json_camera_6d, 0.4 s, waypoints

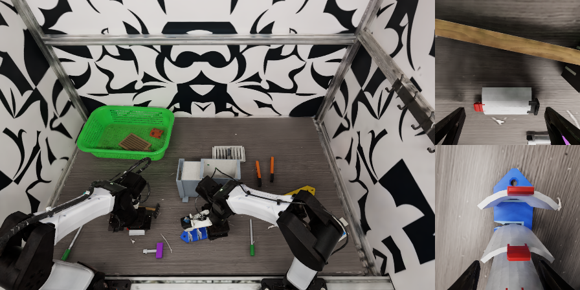R -26 290 848, -27 66 70, -25 -76 61, 61. L -288 287 859, -1 63 77, 100 -2 2, 88. Camera 884, 1 -62 -79
{"right": {"position": [-0.026, 0.290, 0.848], "rotation": [-0.930, 0.008, -0.369, -0.248, -0.755, 0.607], "gripper": 0.061}, "left": {"position": [-0.288, 0.287, 0.859], "rotation": [-0.031, -0.773, 0.634, 1.000, -0.020, 0.024], "gripper": 0.088}}

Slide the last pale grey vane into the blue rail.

{"right": {"position": [-0.030, 0.267, 0.822], "rotation": [-0.921, -0.003, -0.389, -0.248, -0.768, 0.591], "gripper": 0.062}, "left": {"position": [-0.287, 0.294, 0.869], "rotation": [-0.022, -0.782, 0.622, 1.000, -0.013, 0.020], "gripper": 0.088}}
